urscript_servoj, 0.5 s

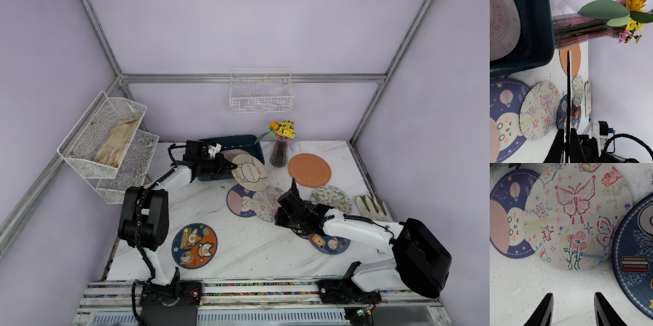R joints 44 79 42 -22 7 52, 245 -92 76, 44 25 -86, -10 -94 -32, 39. L joints -11 103 71 -12 51 -42, 420 92 186, 31 -85 -43, -4 -46 89, 3. Camera -131 58 877, 64 -1 -77, -2 -100 0
servoj([0.7635, 1.3866, 0.7250, -0.3868, 0.1222, 0.9143]) # right
rq_move(147) # right
servoj([-0.1842, 1.8008, 1.2452, -0.2089, 0.8848, -0.7326]) # left
rq_move(248) # left

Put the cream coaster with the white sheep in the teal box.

servoj([0.7635, 1.3866, 0.7250, -0.3848, 0.1222, 0.9143]) # right
rq_move(150) # right
servoj([-0.1270, 1.9736, 1.5000, -0.2758, 0.8378, -0.8038]) # left
rq_move(255) # left
